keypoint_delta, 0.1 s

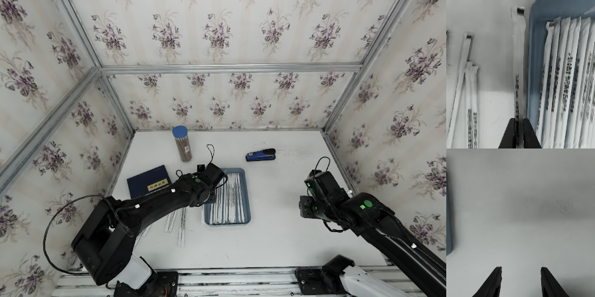R 292 623 268, 3 89 46, 100 0 -7, 40. L -85 713 347, -6 92 39, 100 3 8, 7. Camera 789, 0 76 65, 100 0 0

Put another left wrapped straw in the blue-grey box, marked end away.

R500500500495500501504500500 L521500518503499502512500505
